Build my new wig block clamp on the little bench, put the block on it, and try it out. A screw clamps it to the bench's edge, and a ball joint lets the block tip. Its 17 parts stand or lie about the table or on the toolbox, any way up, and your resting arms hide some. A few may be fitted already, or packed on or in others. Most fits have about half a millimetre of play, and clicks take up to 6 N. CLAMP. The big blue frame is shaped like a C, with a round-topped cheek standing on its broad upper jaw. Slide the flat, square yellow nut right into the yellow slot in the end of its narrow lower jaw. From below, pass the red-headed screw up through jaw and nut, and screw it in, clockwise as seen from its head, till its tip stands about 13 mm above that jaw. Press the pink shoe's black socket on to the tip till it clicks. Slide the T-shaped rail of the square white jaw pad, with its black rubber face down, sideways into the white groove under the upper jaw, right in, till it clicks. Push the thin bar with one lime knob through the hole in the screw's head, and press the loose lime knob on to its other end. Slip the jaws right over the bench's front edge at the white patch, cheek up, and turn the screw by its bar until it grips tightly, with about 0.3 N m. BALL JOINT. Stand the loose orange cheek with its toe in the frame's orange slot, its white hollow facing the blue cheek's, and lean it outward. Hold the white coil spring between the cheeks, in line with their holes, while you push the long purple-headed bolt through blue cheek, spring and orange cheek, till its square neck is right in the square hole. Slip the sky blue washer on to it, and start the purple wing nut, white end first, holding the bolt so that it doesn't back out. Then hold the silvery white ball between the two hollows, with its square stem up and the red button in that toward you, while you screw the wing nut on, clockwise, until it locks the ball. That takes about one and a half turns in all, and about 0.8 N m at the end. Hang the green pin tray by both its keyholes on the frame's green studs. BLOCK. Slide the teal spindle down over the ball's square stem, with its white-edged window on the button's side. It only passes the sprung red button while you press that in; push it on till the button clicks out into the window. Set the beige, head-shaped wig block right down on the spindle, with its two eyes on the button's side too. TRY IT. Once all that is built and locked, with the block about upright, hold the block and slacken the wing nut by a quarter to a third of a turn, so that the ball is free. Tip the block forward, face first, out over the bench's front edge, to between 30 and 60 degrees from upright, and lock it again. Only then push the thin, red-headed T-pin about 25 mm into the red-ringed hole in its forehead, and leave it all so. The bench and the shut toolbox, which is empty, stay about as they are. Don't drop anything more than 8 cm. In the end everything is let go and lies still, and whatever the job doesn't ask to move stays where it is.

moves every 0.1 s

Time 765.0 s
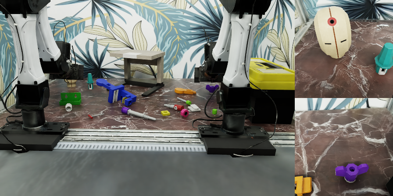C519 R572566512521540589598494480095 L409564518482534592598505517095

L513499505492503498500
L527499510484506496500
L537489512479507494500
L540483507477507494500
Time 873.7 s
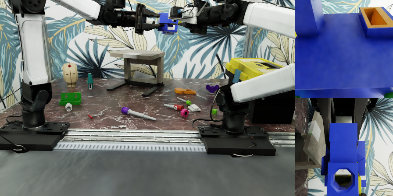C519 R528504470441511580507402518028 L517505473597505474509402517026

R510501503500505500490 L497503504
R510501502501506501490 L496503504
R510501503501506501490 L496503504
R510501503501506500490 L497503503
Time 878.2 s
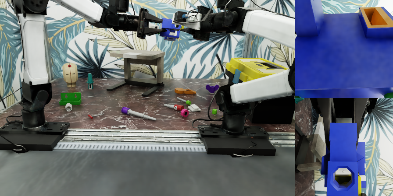C519 R530509469439511579511403522028 L519509471596507474513403521026

R523502512498516501490 L490486504504500496490
R523502512498516501490 L490486504504500496490
R523502512498516501490 L490486504504500496490
R523502512498516501490 L490486504504500496490
R523502512498516501490 L490486504504500496490
R523502512498516501490 L490486504504500496490
R523502512498516501490 L490486504504500496490
R523502512498516501490 L491486504504500496490
R523502512498516501490 L490486504504500496490
R500500500500500500490 L490486504504500496490
L490486504504500496490
L490486504504500496490
R502499500 L491486504504500496490
R502499500 L491486505504499496490
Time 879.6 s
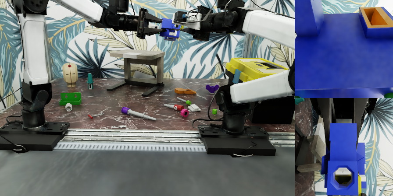C519 R530509469439511578511403522028 L519509471596507473513403521026

R503499501 L491487505504499496490
R503499501 L491486505504499496490
R503499501500502500509 L491487505504499496490
R503499500 L491487505504499496490
R503498500 L491487505504499496490
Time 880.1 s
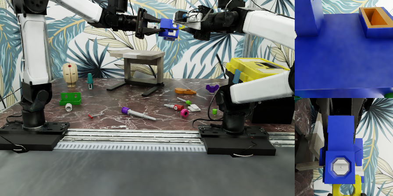C519 R531508469440510580511403521028 L517509472596507471513403521026

L495487504504497497490
R496502499 L501486501504497497490
R495502498499497500500 L502487499504497497490
R495502498499497500500 L503489500503497497490
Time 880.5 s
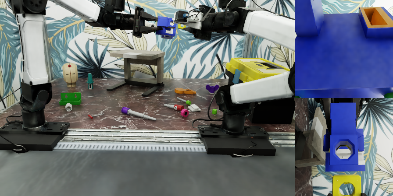C519 R532508469443509581512403520028 L515507473596505472511403519026

R495501499499497500500 L504493501503497498490
R497502500499499500500 L503497502
R497503500498500500500 L502499503
R498502499 L501500503
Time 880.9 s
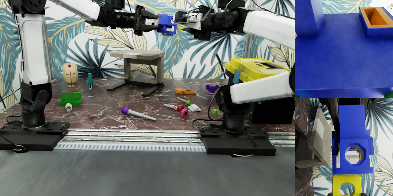C519 R531508469442510581511403521028 L516506473596505474510402518026

R499502500499502501500
R501501501499503501500
R501500501499504501500
R502500501499504501500
